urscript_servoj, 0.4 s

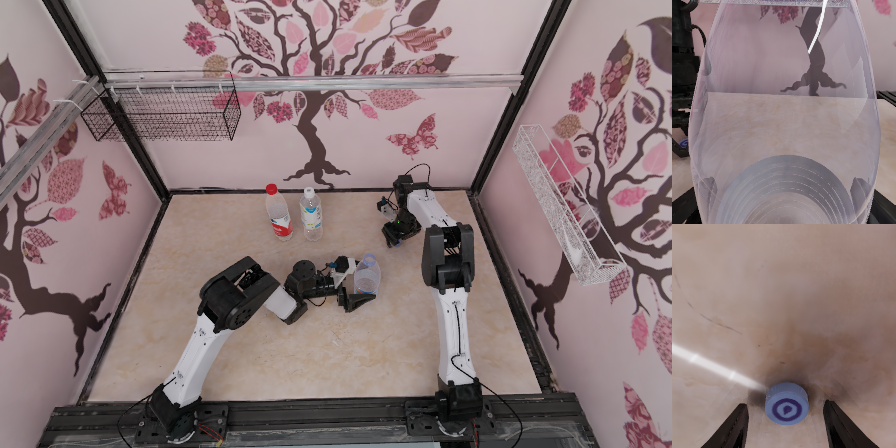R joints 5 142 123 -66 -3 -26, 501 -252 20, 9 6 -99, 50 -86 -1, 58. L joints -43 137 62 75 40 0, 322 -136 75, 13 -99 -1, -99 -13 0, 93. Camera -141 -46 881, 64 -1 -77, -2 -100 -1
servoj([0.0940, 2.4760, 2.1490, -1.1453, -0.0569, -0.4451]) # right
rq_move(97) # right
servoj([-0.7505, 2.3972, 1.0828, 1.3003, 0.7014, 0.0013]) # left
rq_move(2) # left

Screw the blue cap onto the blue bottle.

servoj([0.0943, 2.4802, 2.1414, -1.1385, -0.0568, -0.4446]) # right
rq_move(96) # right
servoj([-0.7474, 2.4107, 1.0844, 1.2860, 0.7047, 0.0032]) # left
rq_move(0) # left
